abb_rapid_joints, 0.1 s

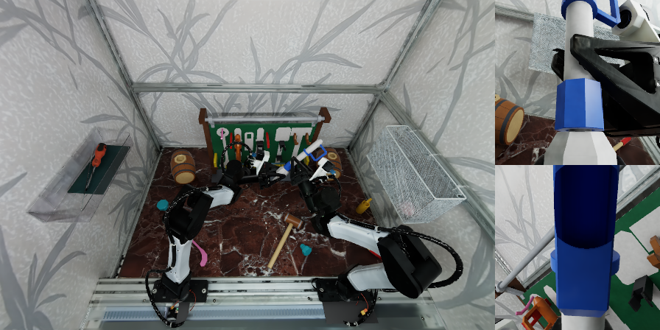R joints 29 81 33 66 10 39, 374 -122 315, 90 32 31, 44 -63 -64, 22. L joints -30 115 68 63 56 -26, 359 -75 257, 3 -99 14, -97 0 23, 38. Camera -116 67 883, 64 -1 -77, -1 -100 1
T_ROB_R: MoveAbsJ [29.4,80.6,33.5,65.9,10.1,39.0], vmax, fine, tool0;
T_ROB_R: g_MoveTo 21.6;
T_ROB_L: MoveAbsJ [-30.3,115.4,67.6,63.3,56.3,-25.6], vmax, fine, tool0;
T_ROB_L: g_MoveTo 37.7;

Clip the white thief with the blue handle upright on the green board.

T_ROB_R: MoveAbsJ [29.6,80.0,33.4,65.3,10.8,38.8], vmax, fine, tool0;
T_ROB_R: g_MoveTo 0.2;
T_ROB_L: MoveAbsJ [-30.2,115.4,67.3,63.6,56.4,-25.6], vmax, fine, tool0;
T_ROB_L: g_MoveTo 56.8;
